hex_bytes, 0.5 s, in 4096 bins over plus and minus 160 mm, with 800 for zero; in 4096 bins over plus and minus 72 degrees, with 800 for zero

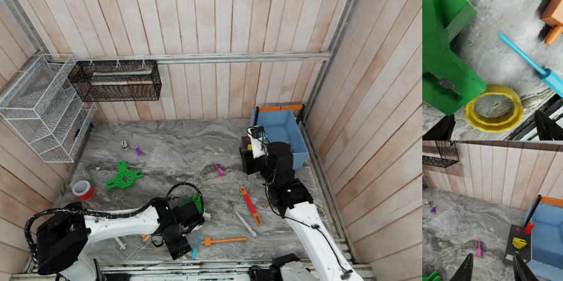R 106 611 463, -33 34 88, 93 0 36, 47. L -149 874 242, 1 100 1, 51 0 -86, 90. Camera 903, -2 78 63, 100 3 0

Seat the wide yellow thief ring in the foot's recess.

8008008008008008007EC7F87FF7FC80080080004F
